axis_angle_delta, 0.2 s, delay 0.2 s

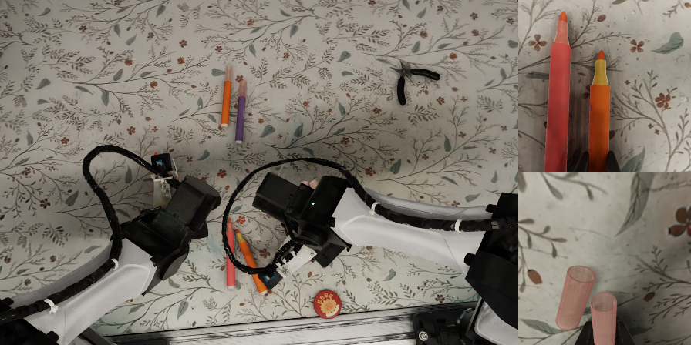R 175 -52 14, 0 -1 -100, 78 63 0, 14. L 254 179 16, 51 5 -86, 9 -100 -1, 14. Camera 50 46 849, 30 -2 -96, -9 -100 -1

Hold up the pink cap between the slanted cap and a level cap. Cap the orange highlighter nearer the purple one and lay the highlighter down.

right position: -0.1 -0.1 2.3; gripper: 0.0
left position: -0.1 0.4 2.4; rotation: 0.40 0.91 -0.07 0.3; gripper: 0.0
